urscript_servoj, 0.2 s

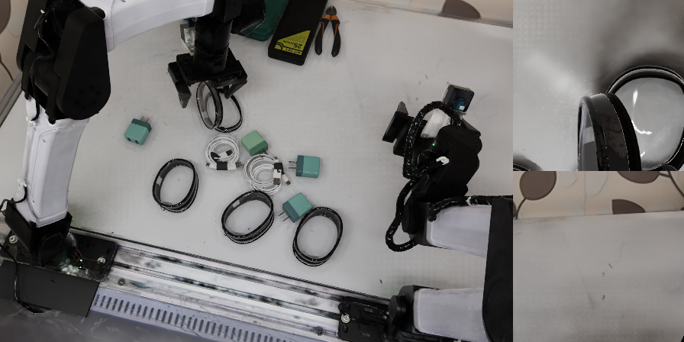R joints 3 84 14 54 7 3, 362 -296 107, 96 -5 -26, -6 -100 -3, 93. L joints -31 129 110 -85 -4 -68, 339 119 71, -14 17 -98, 59 -78 -22, 85. Camera -85 -81 698, 42 10 -90, 22 -98 0
servoj([0.0584, 1.4657, 0.2437, 0.9400, 0.1154, 0.0523]) # right
rq_move(0) # right
servoj([-0.5354, 2.2447, 1.9271, -1.4756, -0.0658, -1.1786]) # left
rq_move(24) # left

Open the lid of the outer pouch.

rq_move(134) # left
